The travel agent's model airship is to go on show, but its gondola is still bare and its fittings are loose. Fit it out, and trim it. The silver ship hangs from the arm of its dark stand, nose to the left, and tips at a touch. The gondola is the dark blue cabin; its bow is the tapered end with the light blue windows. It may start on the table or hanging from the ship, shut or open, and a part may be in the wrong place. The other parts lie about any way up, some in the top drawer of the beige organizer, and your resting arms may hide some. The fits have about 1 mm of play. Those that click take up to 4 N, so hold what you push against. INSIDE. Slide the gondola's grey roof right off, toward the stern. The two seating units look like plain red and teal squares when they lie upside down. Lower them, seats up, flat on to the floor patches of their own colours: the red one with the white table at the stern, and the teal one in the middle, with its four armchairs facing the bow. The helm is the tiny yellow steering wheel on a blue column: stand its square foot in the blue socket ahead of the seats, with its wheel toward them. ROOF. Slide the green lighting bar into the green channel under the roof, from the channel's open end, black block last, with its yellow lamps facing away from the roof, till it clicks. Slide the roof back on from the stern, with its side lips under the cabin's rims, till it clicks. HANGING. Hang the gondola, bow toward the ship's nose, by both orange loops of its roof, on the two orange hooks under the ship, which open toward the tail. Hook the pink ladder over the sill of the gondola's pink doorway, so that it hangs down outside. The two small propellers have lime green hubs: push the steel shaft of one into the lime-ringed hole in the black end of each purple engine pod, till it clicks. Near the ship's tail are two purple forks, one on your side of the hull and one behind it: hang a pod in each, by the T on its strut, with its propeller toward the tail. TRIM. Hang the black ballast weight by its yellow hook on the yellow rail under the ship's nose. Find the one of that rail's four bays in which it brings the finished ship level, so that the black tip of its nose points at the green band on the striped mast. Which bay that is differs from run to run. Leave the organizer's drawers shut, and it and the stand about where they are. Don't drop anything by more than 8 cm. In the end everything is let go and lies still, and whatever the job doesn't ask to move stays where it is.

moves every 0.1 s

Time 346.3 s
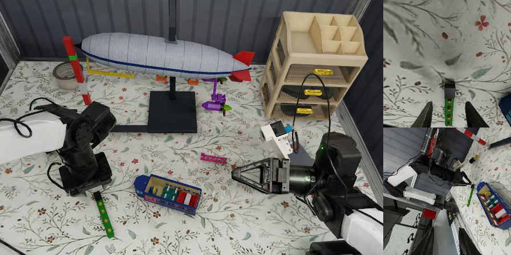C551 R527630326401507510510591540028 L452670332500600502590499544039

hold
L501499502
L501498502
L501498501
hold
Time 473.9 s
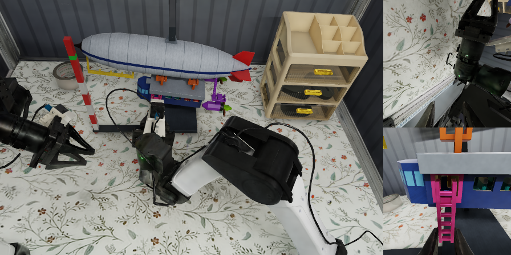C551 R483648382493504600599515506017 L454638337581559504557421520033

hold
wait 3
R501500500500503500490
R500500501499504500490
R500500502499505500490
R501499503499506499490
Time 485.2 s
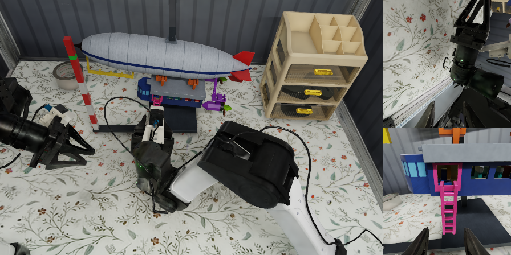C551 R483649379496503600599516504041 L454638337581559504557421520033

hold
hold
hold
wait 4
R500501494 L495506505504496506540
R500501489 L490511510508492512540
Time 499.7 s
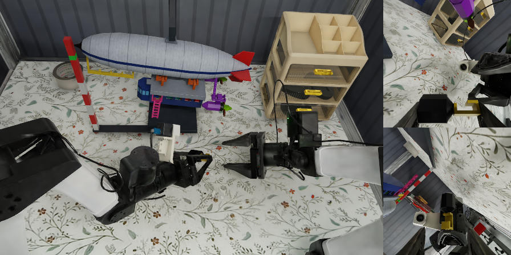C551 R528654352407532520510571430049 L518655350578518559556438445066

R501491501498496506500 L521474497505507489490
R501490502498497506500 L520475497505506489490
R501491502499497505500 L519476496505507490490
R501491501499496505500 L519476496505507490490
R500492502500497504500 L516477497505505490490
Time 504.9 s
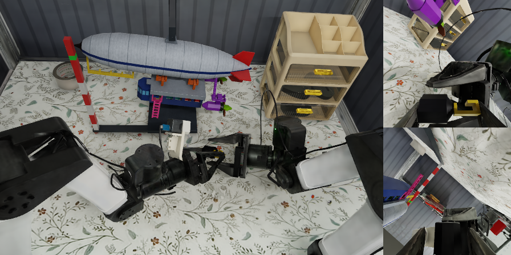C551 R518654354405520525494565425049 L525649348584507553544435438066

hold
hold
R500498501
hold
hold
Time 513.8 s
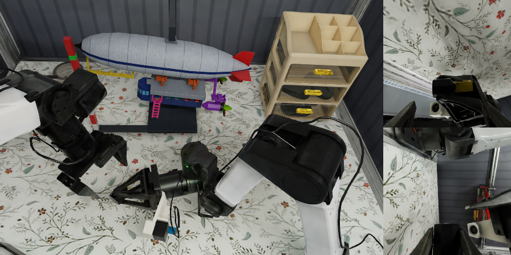C551 R466654319402509480491400499029 L467644327535593493556485581082

R492500498514497504490
R495501499509498502490
R497502500505499501490
R498502500
R498502500
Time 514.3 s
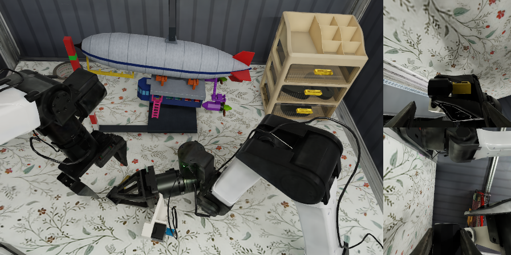C551 R465654318403508479494401489029 L467644327535593493556485581082

R498502500
hold
hold
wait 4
L502505499
L503509499
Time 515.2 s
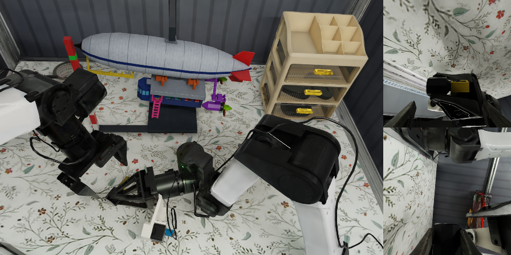C551 R464655318403508478494401489029 L467644327535593493556485581082

L504512498500499500500
L503513496
L503513495
L504512495
L504513495499499500500
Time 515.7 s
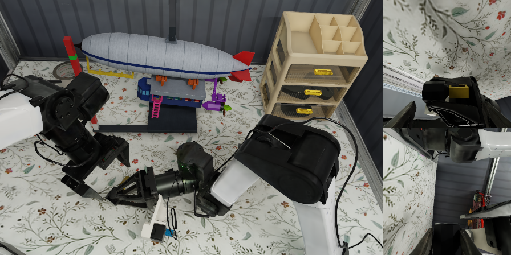C551 R464655318403508478494401489029 L468646327536593494555484582082

L503514495
L503513495
L502509495
L501507495
L500506495
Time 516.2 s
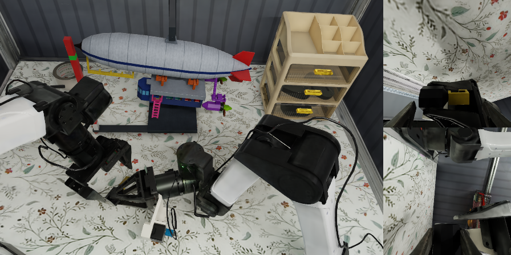C551 R464655318403508478494401489029 L469649327536593495554483583082

L500506494
L500505494
L499506494
L499504495
L499502497
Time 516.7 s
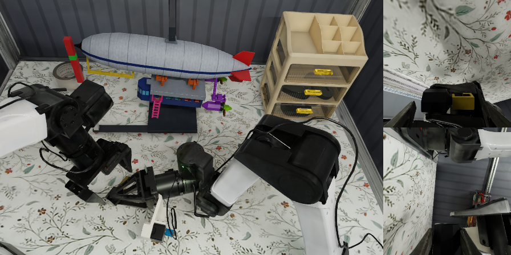C551 R464654318403508478494401489029 L469650326535593494554485583082

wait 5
L502503499
L503506499
L503505499
L503505501500501500500
L504506501
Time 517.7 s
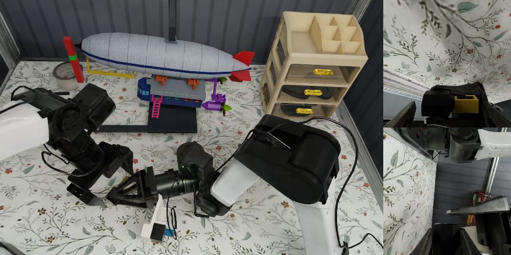C551 R464654318403508478494401489029 L470651325536593494555485582082

L504506501
L503505501
L501503502
L500503502
L500503501
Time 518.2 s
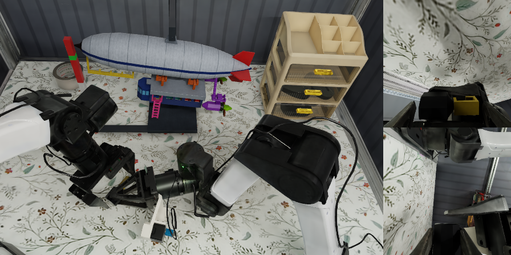C551 R464654318403508478494401489029 L471652325536593494555484582082

L500503501
L500503501
L500503501
hold
hold
hold
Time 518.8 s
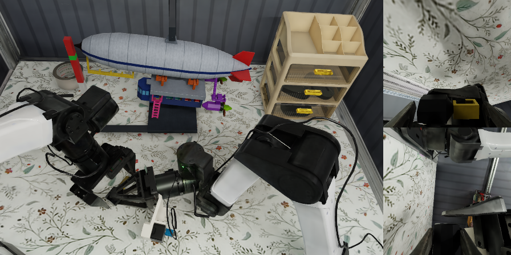C551 R464654318403508478494401489029 L471653325535593493555485582082

hold
L500500500500500500474
L500500500500500500474
L500499500500500500486
L500500500500500500491
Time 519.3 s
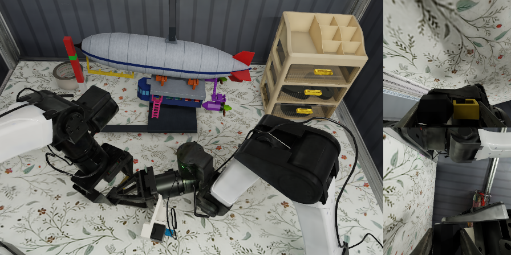C551 R464654318403508479494401489029 L471653325535593493555485582066

L500499500500500500491
L500500500500500500491
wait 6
R500500500500500500517
R500499500500500500517
R500500500500500499513
R501504500
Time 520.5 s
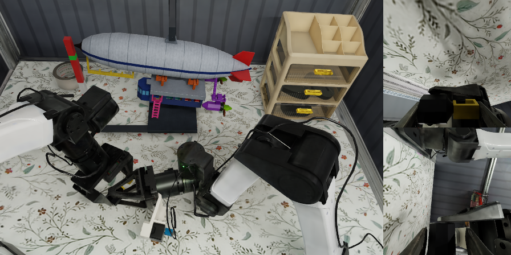C551 R464653318403506479496401488045 L471653325535593493555486582066

R501504500
R501504499
R506503501
R511501502
R517500503
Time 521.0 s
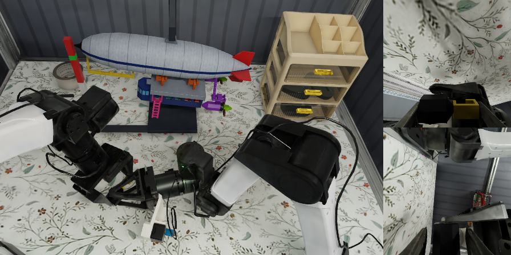C551 R465654318403508479494401489045 L471653325535593493555486582066

R522498503
R531497505 L497495508507496501490
R537495505 L495492517514492502490
R528495502 L493488524520488502490
R516495498502497502500 L492485529523486502490
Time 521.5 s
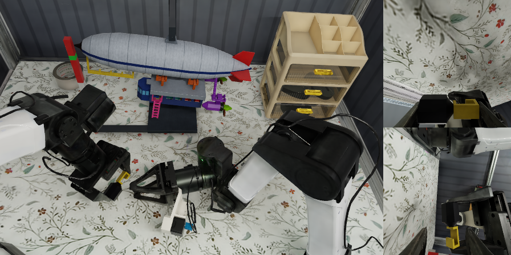C551 R475654322402509481492401491045 L469651329533594505550478584066

R506496495502497502500 L492484531524485503490
R504497495502497502500 L492485534525485503490
R504498496502498501500 L492485535525484503490
R504498496 L491483537526484503490
R503498497 L491481539528483503490
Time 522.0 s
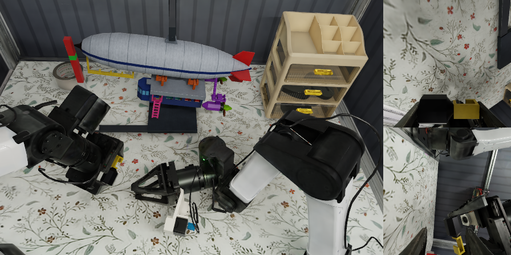C551 R476654321403509479493401490045 L465648337525591533538459583066

R502498498 L492478540529483502490
R501498499 L491477540529483502490
L491474541530483502490
L491473542531483502490
L491471542532482501490
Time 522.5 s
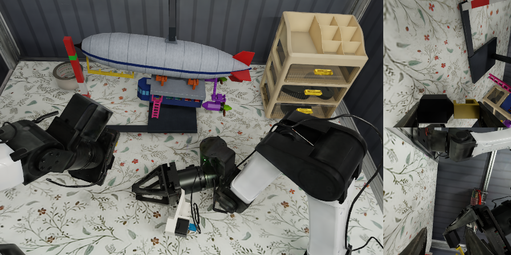C551 R476653320403509478494401489045 L462645345513581557529442576066

L490469542532482501490
L489466542533482501490
L489464541533482500490
L489463540534481500490
L489463539533481501490
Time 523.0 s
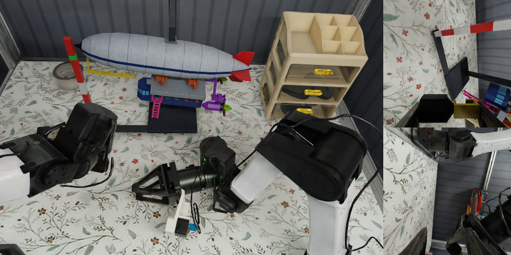C551 R476653320403509478494401489045 L458641356497560580521422559066

L489463539533481501490
L489462538533481501490
L488461536534482501490
L488459534534482501490
L487457532535482501490
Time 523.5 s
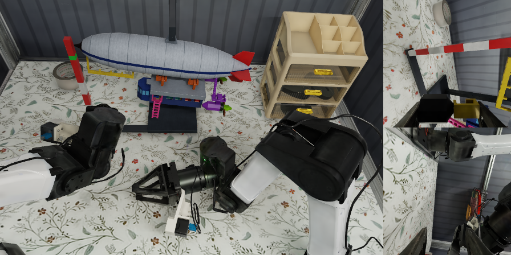C551 R476653320403509478494401489045 L455638367480535592518409538066

L489459524528485499490
L489459521527486498490
L487459519526486497490
L486465518524486498490
L488471511519489498490
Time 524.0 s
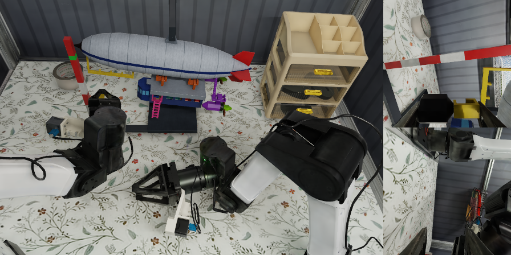C551 R476653320403509478494401489045 L454633374469513594518403519066

L489470508518490498490
L489470507517491497490
L489474509516491498490
L489477509515491498490
L490476508515491498490
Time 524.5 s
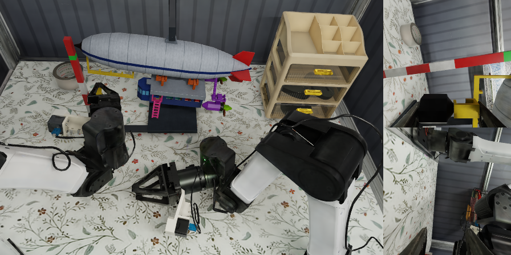C551 R476653320403509478494401489045 L452630377462502592519402510066

L492475507515492498490
L493474505513494497490
L494474503511495496490
L495474502510497495490
L496477502509497496490
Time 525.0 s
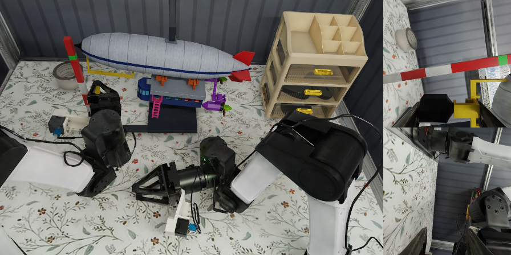C551 R476653320403509478494401489045 L451629378459496591519402505066

L497479502508497496490
L497480502507497496490
L497484502506498497490
L498489501504499498490
L499494500
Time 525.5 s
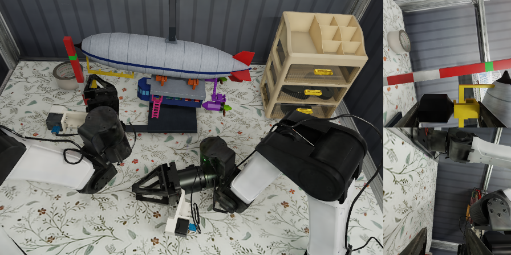C551 R476653320403509478494401489045 L450624378456492589517401500066

L500497500
hold
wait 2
L501499503
L501499506
L500498509
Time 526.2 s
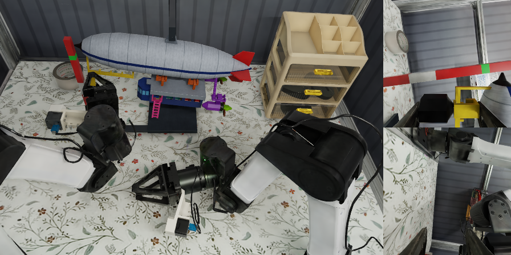C551 R476653320403509478494401489045 L449622379455491589515401498066

L500501510
L502504508
L503506509498502502490
L504508510498502503490
L504508509497502503490
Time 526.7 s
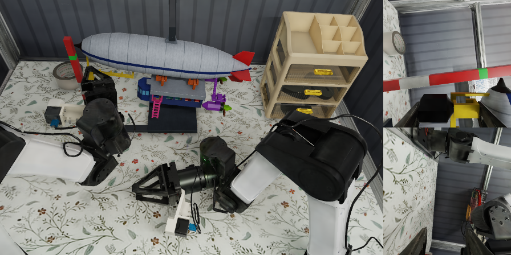C551 R476653320403509478494401489045 L448621382454490588515401497066

L504508506498502502490
L504506503498503502490
L504506503498502502490
L504506503498502502490
L503506503498502502490
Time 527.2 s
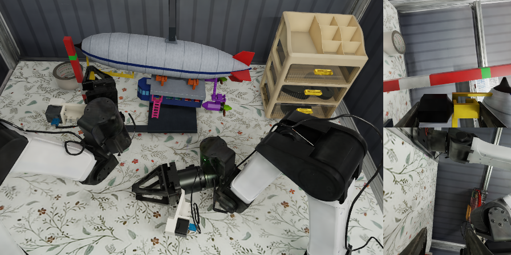C551 R476653320403509478494401489045 L449621382454490588516401497066

L503506502
L502504502
L501503501
L501503500
L500502500
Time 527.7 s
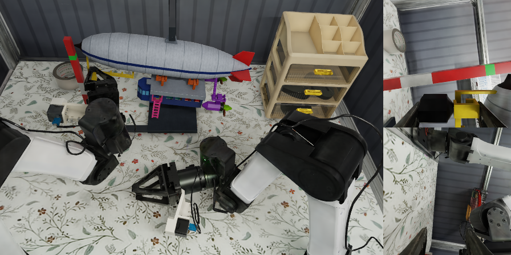C551 R476653320403509478494401489045 L449623383456491589517401498066

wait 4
L499501500
L499502500
hold
hold
hold
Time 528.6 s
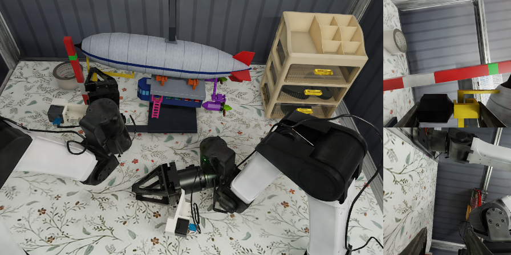C551 R476653320403509478494401489045 L449623383456491589518402499066

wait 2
L500499501
L500499502
L500499503
L500498503
L500496504
L501495505500500499490
L502495504
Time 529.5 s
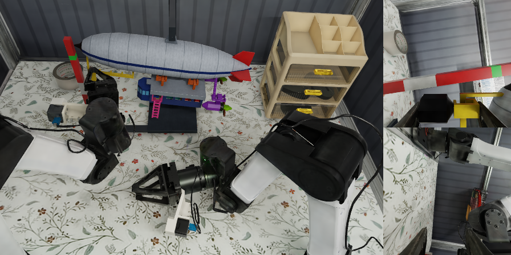C551 R476653320403509478494401489045 L449624384455491589518402500066

L502497503
L502497502
L502497502
L502497502
L502497502
L502497502
